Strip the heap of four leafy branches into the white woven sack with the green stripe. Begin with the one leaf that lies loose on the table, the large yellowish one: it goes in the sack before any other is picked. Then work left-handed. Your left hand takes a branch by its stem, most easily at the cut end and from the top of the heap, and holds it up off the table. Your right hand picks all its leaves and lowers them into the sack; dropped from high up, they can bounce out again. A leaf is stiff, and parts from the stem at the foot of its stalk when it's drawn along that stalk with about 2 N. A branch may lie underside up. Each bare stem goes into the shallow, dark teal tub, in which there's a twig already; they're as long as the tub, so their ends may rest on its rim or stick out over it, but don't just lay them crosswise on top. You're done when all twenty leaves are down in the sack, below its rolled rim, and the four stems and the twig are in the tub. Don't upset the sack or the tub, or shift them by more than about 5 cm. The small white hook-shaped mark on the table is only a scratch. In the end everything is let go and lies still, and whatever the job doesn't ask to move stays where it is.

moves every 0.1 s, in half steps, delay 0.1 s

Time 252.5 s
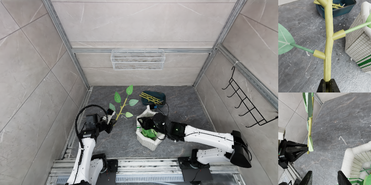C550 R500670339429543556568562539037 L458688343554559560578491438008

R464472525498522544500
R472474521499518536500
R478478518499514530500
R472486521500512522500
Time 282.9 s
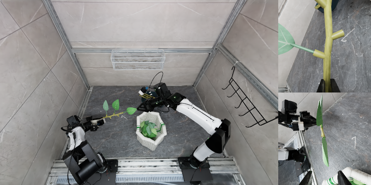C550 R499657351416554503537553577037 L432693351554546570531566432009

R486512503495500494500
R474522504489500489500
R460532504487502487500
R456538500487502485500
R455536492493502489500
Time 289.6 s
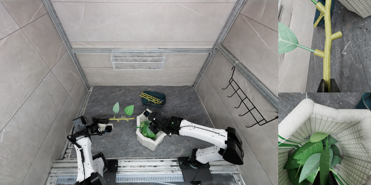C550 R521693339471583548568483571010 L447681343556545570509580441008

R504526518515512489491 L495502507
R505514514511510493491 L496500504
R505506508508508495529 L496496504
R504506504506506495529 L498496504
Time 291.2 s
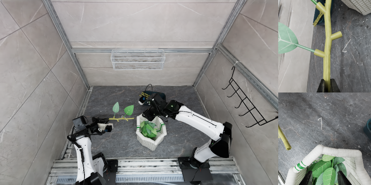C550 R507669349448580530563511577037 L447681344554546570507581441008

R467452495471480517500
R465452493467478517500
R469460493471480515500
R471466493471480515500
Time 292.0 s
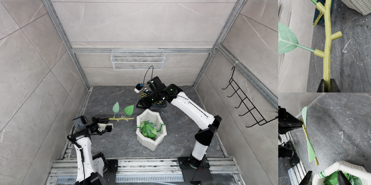C550 R497653354430571507547538580037 L447681344554546570507581441008

R481492492481488508500
R482496496483490508500
R484502495482490506500
R484500497484492505500
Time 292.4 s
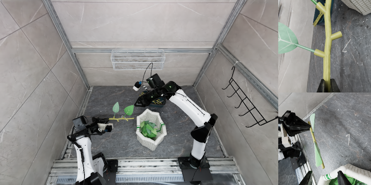C550 R495651354426568500542545579037 L447681344554546570507581441008

R484498499484492505500
R486498497484492505500
R488502495486494503500
R493506493488496499500
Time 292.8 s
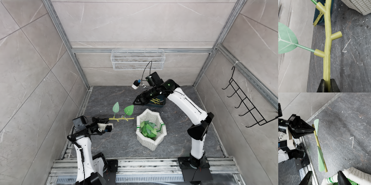C550 R493649355424565497538548579037 L447681344554546570507581441008

R497510490488496497500
R497508492490496499500
R497512492490498499500
R497512494492498497500
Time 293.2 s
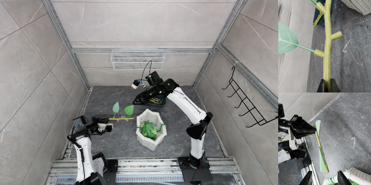C550 R492648355424564495537550579037 L447681344554546570507581441008

R498514496492498497500
R498512498494498497500
R500504496
R502496498
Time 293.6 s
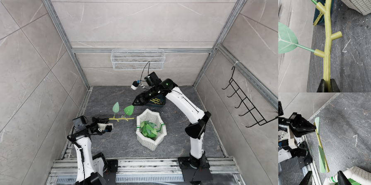C550 R492651355425566492537552577037 L447681344554546570507581441008

R502492498
R500492500
R500494500
R502494500
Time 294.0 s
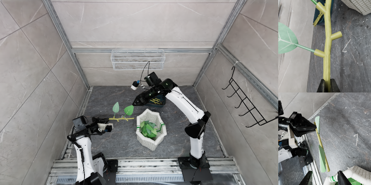C550 R492651354425566492537552577037 L447681344554546570507581441008

hold
hold
R490514495
R479526488504500502500
R468538483
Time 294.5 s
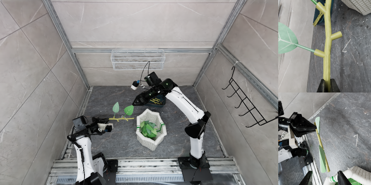C550 R492652354425566492537552577037 L447681344554546570507581441008

R462532481508500503500
R456516484513502507500
R459510488513502507500
R467506493511504507500
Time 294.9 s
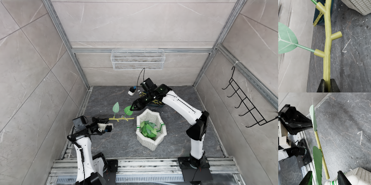C550 R487661351427567489537553576037 L447681343554546570507581441008

R471504494511504507500
R480502496508506505500
R484496495508504505500
R488486497508504505462
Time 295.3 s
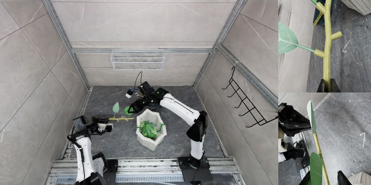C550 R483666350426567490537553576037 L447681343554546570507581441008

R492482499510504505462
R498484500510504503484
R498488502508504503489
R500488504508506501489
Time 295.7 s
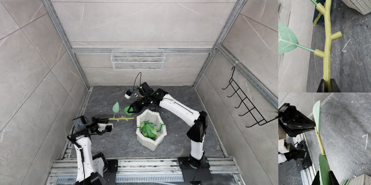C550 R482665349425566489536553577012 L447682344554547570507580441008

R500488504508506501489
R507472509510506503490 L500500500
R511462515510506503490
R509456513508504503490
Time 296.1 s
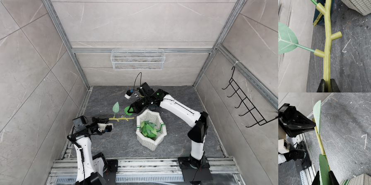C550 R482664348426566491537551578012 L447681343554546570508580441008

R511450515508504505490 L498506500500498504492
R512448519510506505490 L494510501499498506492
R510452521510506505490 L490520501495494508492
R512450523511506507490 L486524501493494511492
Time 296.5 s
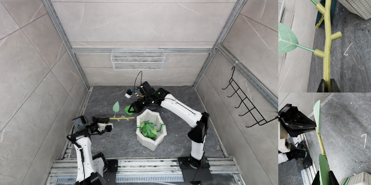C550 R483662347426567491537551577012 L448680343557543570510581442008

R512448523513506507490 L482528500493492513492
R510448527513506509490 L478536500491490517492
R513444529513506509490 L478538500489490517492
R511446529513506509490 L476542500488488519492
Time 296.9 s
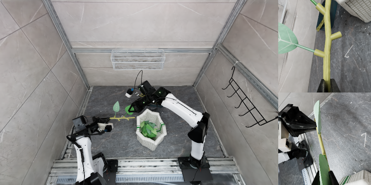C550 R484659348426567492538551577012 L449679343558542570509581443008

R510456521511504507490 L480536500489490515492
R504480504 L486528497493492511492
R502490498 L490524497493494507492
R502490498 L492524497495496507492
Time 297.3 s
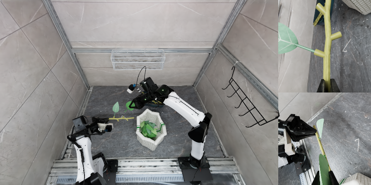C550 R485654352424565498539548578012 L447681344553547570507581441008

R502490496 L492524499492496505492
R502492496 L494520499494496505492
R502496496 L496512498
L498506498
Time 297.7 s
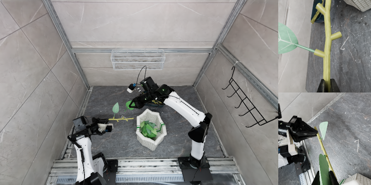C550 R485653352424565499539547579012 L446684343551550570506579439008

hold
hold
hold
hold
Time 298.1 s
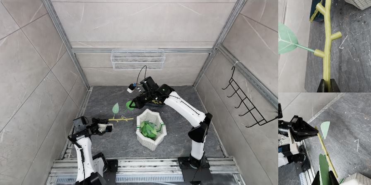C550 R486653351424565499539547579012 L445684343550550570506579439008

hold
R521506506498502496490 L519484490500510498492
R541510512497504492490 L538468481498518498492
R562516517495506488490 L554458473496526500492
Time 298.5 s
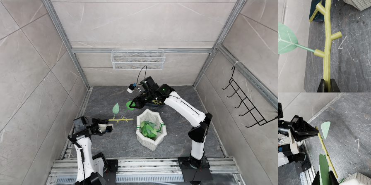C550 R487653352424565498539547579012 L447685342553551568505577437008

R572518516495506486490 L560450473498528502492
R575526505492504483490 L561458466498528502492
R572534498490502481490 L561468462496528504492
R569546490488500479490 L557474461495528507492
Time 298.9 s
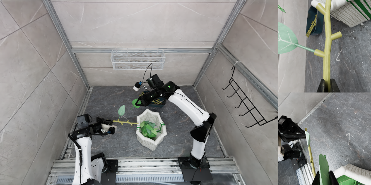C550 R498654356428569501545546577012 L457679337563553557494576436008

R569552484486500477490 L555474463495528510492
R564558478484500475490 L553478461495528512492
R560560475484500473490 L553482459495528514492
R552568471482500474490 L548488458495528514492
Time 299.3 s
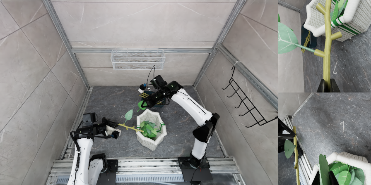C550 R507660355435576496550546574012 L468677331569558543478574436008

R548574470481500472490 L546490458495528516492
R543578468481500472490 L545494460495528516492
R539578468483500469490 L545496460494528519492
R533578467483500469490 L543500462494526519492
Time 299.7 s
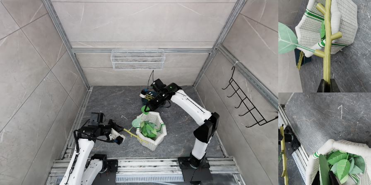C550 R512670351444582489554547570012 L477678323571565527459569441008

R529580465483500471490 L541504464492526519492
R525584466483500469490 L536504471493522517492
R519588464481498470490 L532502477495518514492
R513584467481498470490 L525498484497512512492
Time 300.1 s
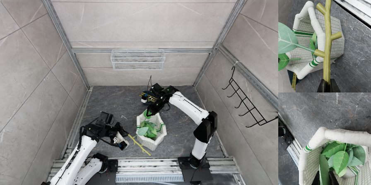C550 R515679347452586484559545567012 L484680316568572511443562446008

R513594467479500468490 L521494488499510510492
R515594471479502468490 L516490495501506506492
R515588471479502470490 L512490499500504504492
R514564479486502477490 L510488501
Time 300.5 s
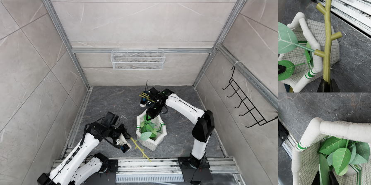C550 R515686344459589478561544566012 L486682313565576505436558449008

R513548485488502483490 L510486501500502502492
R511538487491502485527 L508484503
R511534487491502485527 L507482505
R520510472487504493521 L505482506
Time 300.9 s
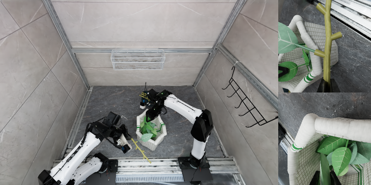C550 R515689344461589477562544565027 L487683312564577503434556450008

R526486456484506501500 L505482506
R526476452484506503500 L505482506
R527444445485508513500 L505482506
R529428441484510520500 L504486504
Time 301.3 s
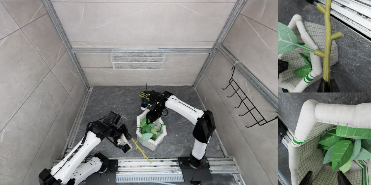C550 R517687340461588474563546563037 L487682313563577503434556450008

R534426435480510522500 L502492502
R530448449481510516500
R525450446479508516500
R525450442478508518500
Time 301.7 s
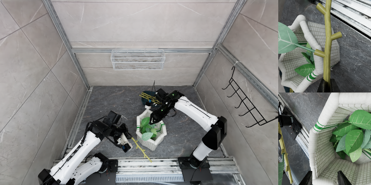C550 R521675333449582474558556559037 L488681313564577504435557450008

R530442435478508520500
R525450446481508518500
R517458444481506516500
R511472445479504512500
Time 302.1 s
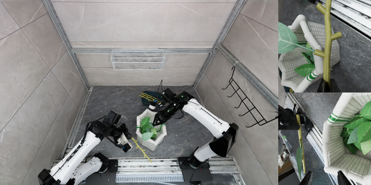C550 R524667327440575473555563555037 L488681313564577504435556449008

R509480447477504510500
R510482451479504510500
R504488453481502508500
R500496458482502506500
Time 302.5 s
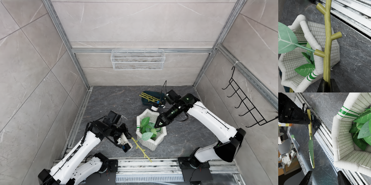C550 R526663321435570470552569550037 L488681313564577504435557449008

R497500464484500505500
R495502468486500505500
R493500470489500507500
R493500470491500507500
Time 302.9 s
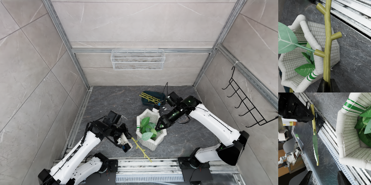C550 R526663317434567468551572546037 L488681313564577504435557449008

R494500472491500507500
R494500478492500505500
R495500486492500503500
R495500490492498503500
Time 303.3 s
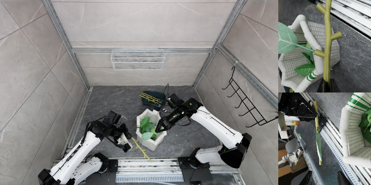C550 R525663315432566467550574545037 L488681313564577504435557449008

R497502490494498503500
R497502490494498503500
R497502490494498501500
R497502490
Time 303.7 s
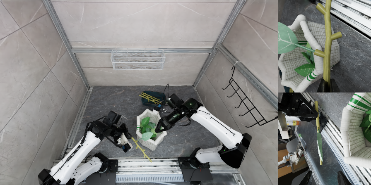C550 R525663314432565466549575544037 L488681313564577504435557449008

R499502494
R500504496
hold
hold
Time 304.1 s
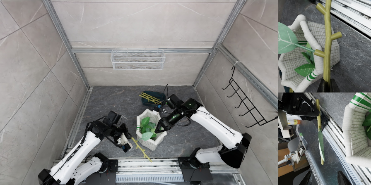C550 R525663314432564465549576544037 L488681313564577504435557449008

hold
hold
R486506497507504505500
R471514494513508509500
R457520492517510513500
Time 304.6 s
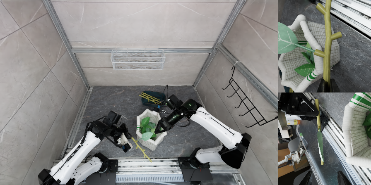C550 R524665311432563464548576543037 L488681313564577504435557449008

R448516503523514514500
R443516515521514512500
R440518523517514509500
R446514525515514507500
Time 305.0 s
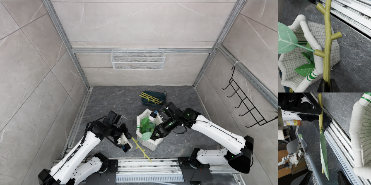C550 R518669307429562467546576546037 L488681313564577504435557449008

R452514524512512505500
R462514523510510503500
R468512525510510501500
R478506524510508501462
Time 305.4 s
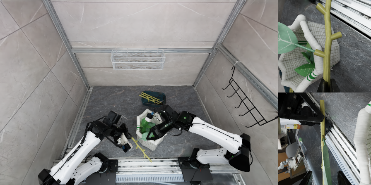C550 R512671307427562470546576546037 L488681313564577504435557449009

R484502522510508501462
R488502521508506501484
R490502521510506501493
R490502521510506501493
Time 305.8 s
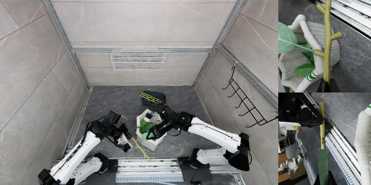C550 R511672308427562471546576546007 L488681313564577504435556450009

R490502521510506501493
R502488524510506501493 L500502500
R512478525510504501493 L500502498
R516470523510504501493
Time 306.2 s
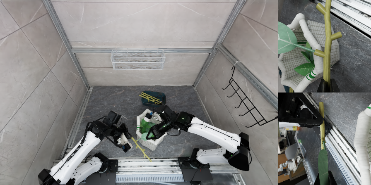C550 R511672308427562471546576546007 L488681313563577504434556450009

R522466522510504499493 L499506494498500502492
R524464520510504499493 L495510488494500505492
R524464518508502499493 L489516485491500507492
R523466516508502499493 L484524479489498509492
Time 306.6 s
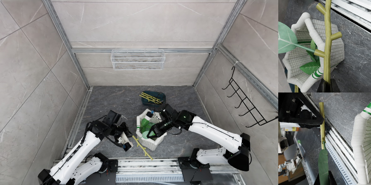C550 R513670309427563473547574547007 L489679315566575507436560452009

R525466514506502499493 L480530476485498513492
R525468514506502499493 L474538474483498518492
R527466514506502499493 L469544471482496522492
R523468512 L467546471482496522492
